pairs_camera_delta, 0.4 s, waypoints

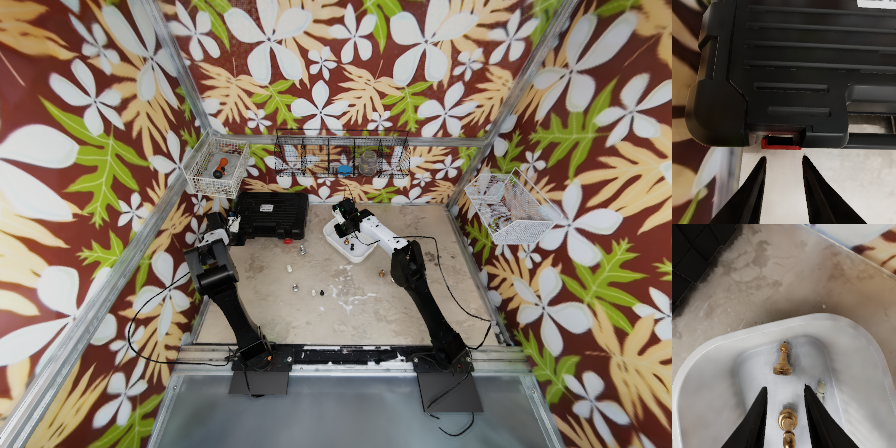R 25 32 1057, -27 21 94, 85 -40 34, 39. L -439 66 1023, -1 7 100, 100 -2 1, 39. Camera 895, 1 -63 -78

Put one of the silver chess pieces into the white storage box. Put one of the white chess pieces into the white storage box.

R: position x=+16 y=-26 z=-58 rotation rx=+0.2 ry=+2.3 rz=+3.3 grip=+7 | L: position x=+32 y=+15 z=-38 rotation rx=-0.9 ry=+0.8 rz=+2.3 grip=+7
